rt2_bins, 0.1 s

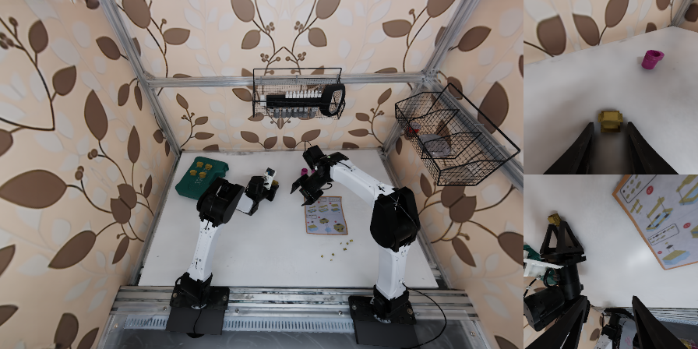R 357 -38 132, 0 43 -90, -67 -67 -32, 61. L 505 68 12, 77 -45 -45, -51 -86 1, 45. Camera -135 51 881, 63 7 -78, 7 -100 -4

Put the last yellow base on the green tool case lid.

0 128 128 128 128 128 128 91 128 128 128 128 128 129 255
